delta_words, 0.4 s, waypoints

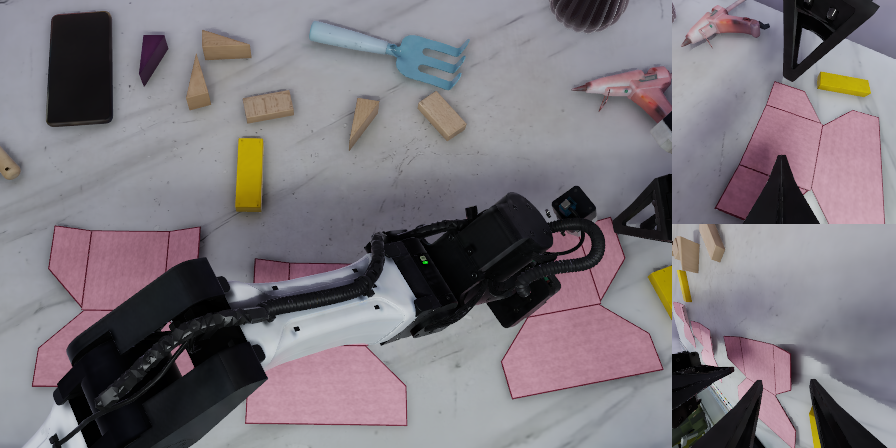R 355 805 335, -58 81 8, 81 57 14, 48. L 237 806 288, 66 68 32, 49 -7 -87, 0. Camera 850, 2 92 38, 100 -2 0

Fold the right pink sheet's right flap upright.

R left 5 up 5 near 3 tipnear 1 ccw 1 tipleft 1 close 1 L up 2 tipaway 0
